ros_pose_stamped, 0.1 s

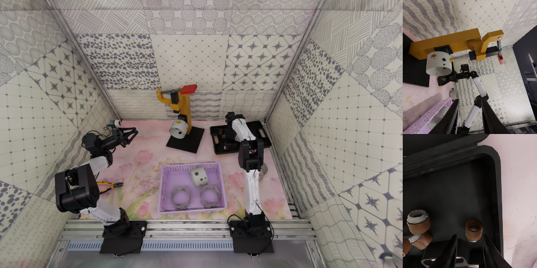R 478 -246 50, 2 3 -100, -99 10 -2, 35. L 399 284 280, 56 -83 7, -19 -5 98, 31. Camera -118 -60 895, 63 -1 -78, 0 -100 1
right_pose: {position: {x: 0.4779, y: -0.2460, z: 0.0501}, orientation: {x: -0.671, y: 0.741, z: 0.006, w: 0.018}}
right_gripper: {position: 0.0352}
left_pose: {position: {x: 0.3988, y: 0.2840, z: 0.2801}, orientation: {x: 0.668, y: 0.138, z: 0.280, w: 0.675}}
left_gripper: {position: 0.0315}

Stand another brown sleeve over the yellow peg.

right_pose: {position: {x: 0.4758, y: -0.2442, z: 0.0357}, orientation: {x: -0.665, y: 0.747, z: 0.011, w: 0.017}}
right_gripper: {position: 0.0345}
left_pose: {position: {x: 0.3986, y: 0.2838, z: 0.2801}, orientation: {x: 0.668, y: 0.138, z: 0.280, w: 0.675}}
left_gripper: {position: 0.0317}
